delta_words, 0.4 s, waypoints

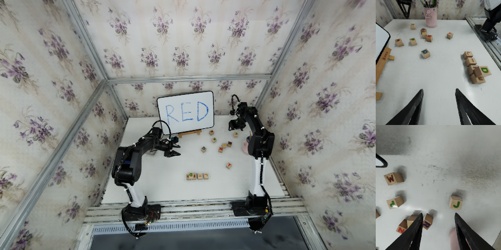R 340 811 667, -14 96 23, 96 8 26, 52. L -62 796 468, 86 51 3, 4 -2 -100, 52. Camera 910, 0 76 66, 100 0 0

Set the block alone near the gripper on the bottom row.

R right 25 down 14 away 5 tipnear 1 cw 6 tipright 4 open 1 L right 0 open 1
